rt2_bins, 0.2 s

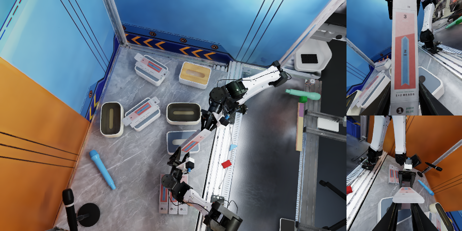R 152 -66 276, 23 93 -29, 85 -5 52, 25. L 232 31 170, -12 -99 -9, -86 15 -49, 48. Camera 250 190 1299, 6 -28 -96, -98 -20 0

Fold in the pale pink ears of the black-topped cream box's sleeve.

0 129 128 127 128 128 128 191 128 128 129 128 128 127 155
